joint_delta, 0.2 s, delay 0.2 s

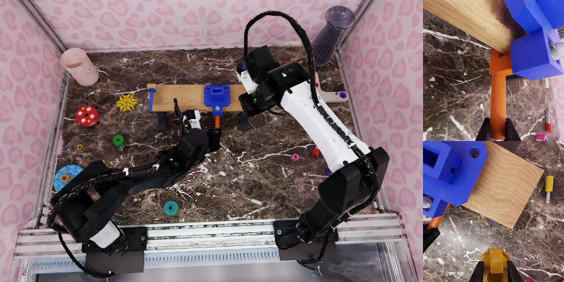R joints 24 103 98 -68 1 0, 368 -141 184, 26 11 -96, 41 -91 0, 23. L joints -49 102 46 27 -9 -60, 327 -33 88, 67 -54 -50, -3 -70 72, 13. Camera 5 -2 879, 34 -1 -94, -4 -100 0

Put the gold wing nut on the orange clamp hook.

R577645760370502498488 L500500500500500500487
